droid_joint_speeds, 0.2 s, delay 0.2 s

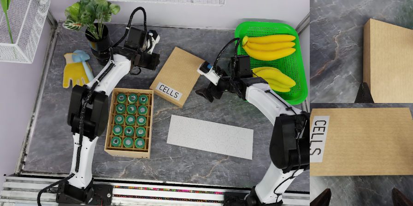R joints 11 116 76 -20 -34 -43, 445 -126 57, 32 63 -71, 89 -46 -1, 88. L joints -18 135 111 -32 23 -4, 533 69 60, 35 -52 -78, -42 -83 37, 0. Camera 43 53 901, 34 2 -94, 6 -100 0

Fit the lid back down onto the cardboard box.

[0.00, -0.01, -0.03, 0.05, 0.00, 0.01, 0.03, 0.01, 0.01, 0.02, 0.01, 0.01, -0.01, 1.00]
